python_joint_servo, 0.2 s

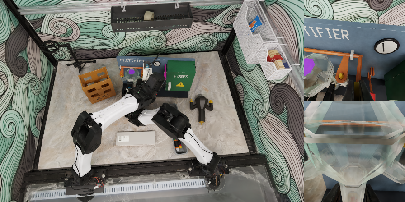R joints 51 138 82 50 58 6, 462 46 109, 99 -12 -6, -12 -99 0, 34. L joints -50 117 98 -19 -43 -29, 441 -37 210, 89 0 -46, 1 -100 1, 10. Camera -103 -26 992, 46 -2 -89, -7 -100 -1
right.servo_j([0.896, 2.415, 1.425, 0.872, 1.012, 0.101])
right.gripper.move(0.034)
left.servo_j([-0.865, 2.048, 1.705, -0.333, -0.746, -0.511])
left.gripper.move(0.010)

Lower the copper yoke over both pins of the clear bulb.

right.gripper.move(0.023)
left.servo_j([-0.870, 2.028, 1.663, -0.352, -0.709, -0.508])
left.gripper.move(0.009)
